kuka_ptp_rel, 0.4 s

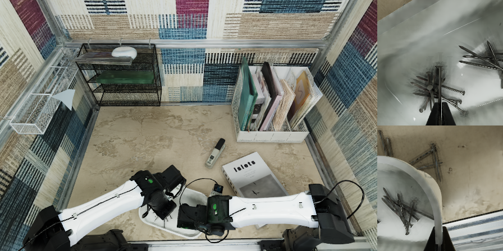R joints 83 95 70 -61 17 103, 90 -4 99, 28 4 -96, -34 -93 -13, 5. L joints -50 70 47 -60 0 -4, 135 145 87, 6 -9 -99, -72 -70 2, 4. Camera -112 62 886, 62 -2 -78, -2 -100 0

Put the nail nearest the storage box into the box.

R: GRIP(0.0)
L: PTP_REL {A1 -0.40, A2 -0.62, A3 8.71, A4 -9.76, A5 -0.09, A6 -0.17}
L: GRIP(17.6)
